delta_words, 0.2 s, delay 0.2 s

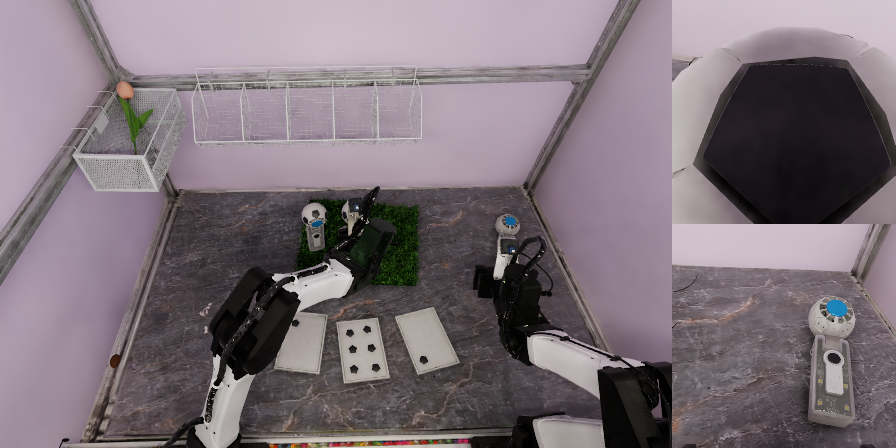R 376 753 501, 19 35 92, 98 -13 -15, 73. L 48 744 605, -7 40 91, 99 -9 11, 51. Camera 878, -1 77 64, 100 1 0

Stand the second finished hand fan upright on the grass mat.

R right 42 down 10 away 36 tipnear 3 cw 5 tipleft 5 open 1 L left 22 up 2 away 21 tipaway 15 ccw 3 tipleft 6 close 42
